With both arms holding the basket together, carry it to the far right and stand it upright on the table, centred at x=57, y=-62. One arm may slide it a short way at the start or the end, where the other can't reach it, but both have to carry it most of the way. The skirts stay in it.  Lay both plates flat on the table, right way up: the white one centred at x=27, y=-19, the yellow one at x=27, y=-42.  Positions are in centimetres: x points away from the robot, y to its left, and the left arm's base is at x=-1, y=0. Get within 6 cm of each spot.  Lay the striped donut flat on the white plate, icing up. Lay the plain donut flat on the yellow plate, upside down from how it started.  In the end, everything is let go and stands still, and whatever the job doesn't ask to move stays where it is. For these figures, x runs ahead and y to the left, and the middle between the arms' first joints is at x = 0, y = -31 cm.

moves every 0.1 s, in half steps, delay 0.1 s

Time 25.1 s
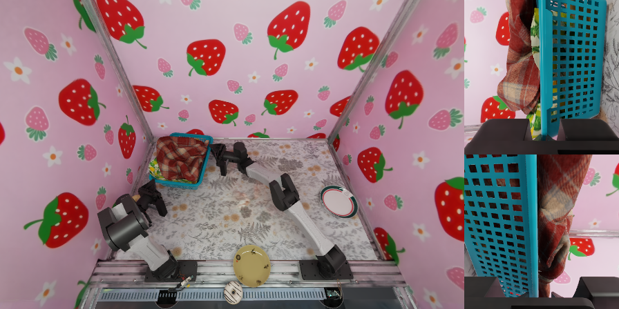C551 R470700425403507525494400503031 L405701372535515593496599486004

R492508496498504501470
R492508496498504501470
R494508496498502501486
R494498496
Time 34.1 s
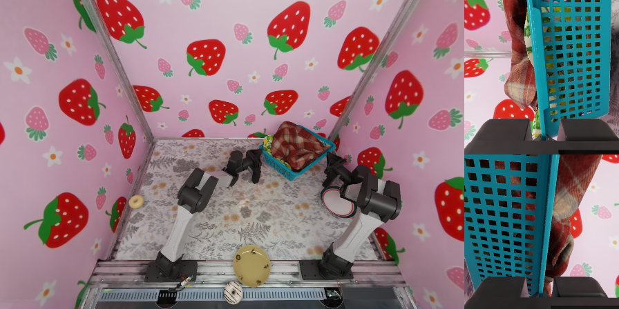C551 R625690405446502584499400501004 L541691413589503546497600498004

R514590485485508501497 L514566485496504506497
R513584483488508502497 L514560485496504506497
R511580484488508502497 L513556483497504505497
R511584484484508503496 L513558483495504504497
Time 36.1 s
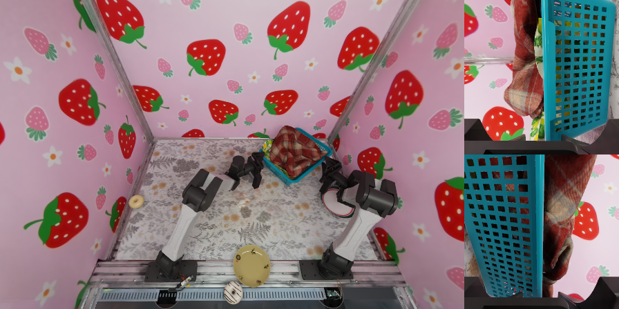C551 R624701404446507584496400506049 L544700411590506543494600499048

R508504498 L492502501
R506504498 L494500500
L496500499
L496502499
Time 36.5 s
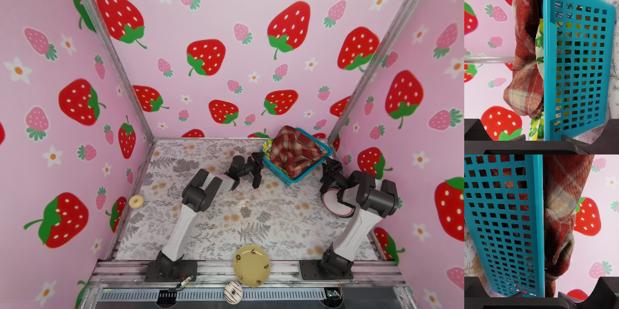C551 R625702403448508585498400508049 L544700410590507543494600497048

L496504501
L498504501
hold
hold
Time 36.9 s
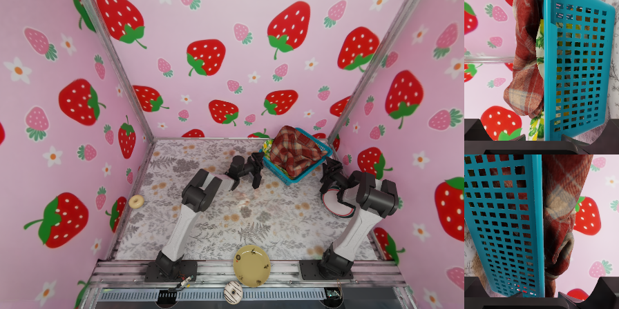C551 R626702403448508585499400508049 L543700410590507543494600496048

R505500490
R513500477499500496500
R525498460497500497500
R528490451498498494500
R505486439494498494500
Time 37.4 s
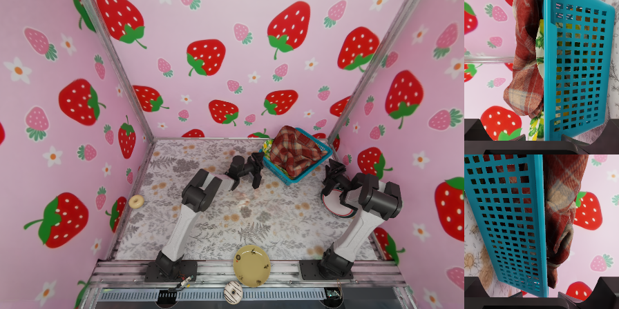C551 R630703399451509587500401511049 L543700410590507543494600496048

R481488430487498494500
R450486437486500490500
R438484447487502487500
R433492457486506488478
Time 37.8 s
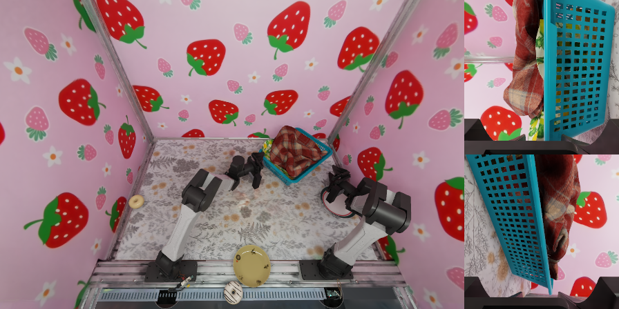C551 R629702388453517586502402521049 L543700410590507543494600496048

R427500463481508487478
R426506466479508488491
R430506466479510488508
R436508464480512490500
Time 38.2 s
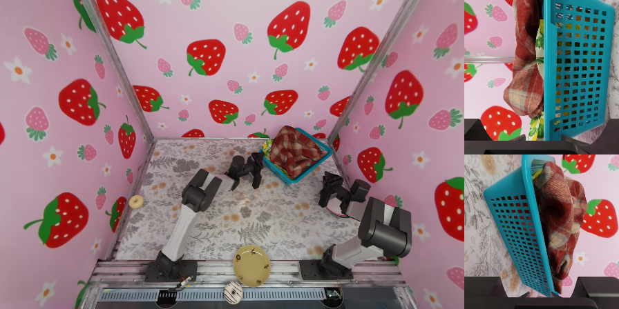C551 R615700379456530585499405533027 L543700410590507543494600496048

R437512462478512490500
R438516459479512492500
R438516459479512492500
R439518457477512495500
